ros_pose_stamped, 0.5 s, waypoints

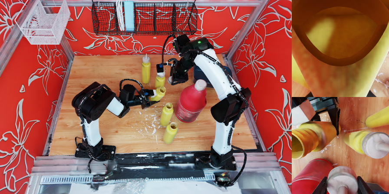R 338 -63 223, 7 27 -96, 99 9 10, 42. L 304 11 95, 37 -90 -22, -91 -31 -28, 49. Camera -165 44 871, 51 3 -86, 8 -100 1
right_pose: {position: {x: 0.3377, y: -0.0634, z: 0.2235}, orientation: {x: -0.662, y: -0.736, z: -0.125, w: 0.066}}
right_gripper: {position: 0.0421}
left_pose: {position: {x: 0.3040, y: 0.0106, z: 0.0953}, orientation: {x: 0.579, y: -0.524, z: 0.563, w: 0.270}}
left_gripper: {position: 0.0494}

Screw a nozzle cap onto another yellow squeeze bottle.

right_pose: {position: {x: 0.2980, y: -0.0565, z: 0.2485}, orientation: {x: -0.618, y: -0.770, z: -0.143, w: 0.069}}
right_gripper: {position: 0.0382}
left_gripper: {position: 0.0458}
